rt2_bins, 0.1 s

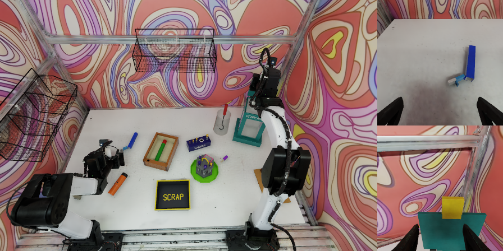R 572 -401 364, 93 -31 -19, -31 -95 -1, 57. L 375 313 68, 89 7 -46, 6 -100 -4, 90. Camera -124 -49 874, 64 -2 -77, -3 -100 0

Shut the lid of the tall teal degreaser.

0 128 126 128 128 128 127 92 128 128 128 128 128 128 0
